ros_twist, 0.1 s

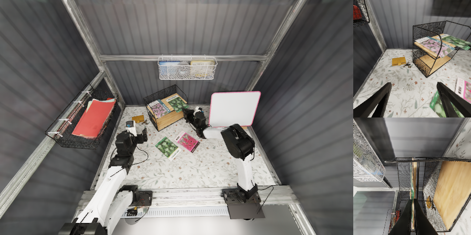R 533 2 172, 85 53 -4, -4 -2 -100, 3. L 338 299 203, 94 -1 -33, -1 -100 2, 87. Camera -50 62 797, 63 -1 -78, -2 -100 -1

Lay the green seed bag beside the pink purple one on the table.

right_twist: {linear: {x: -0.097, y: -0.063, z: 0.013}, angular: {x: 0.00, y: 0.00, z: 0.00}}
right_gripper: {position: 0.000}
left_twist: {linear: {x: 0.000, y: 0.000, z: 0.000}, angular: {x: 0.00, y: 0.00, z: 0.00}}
left_gripper: {position: 0.087}
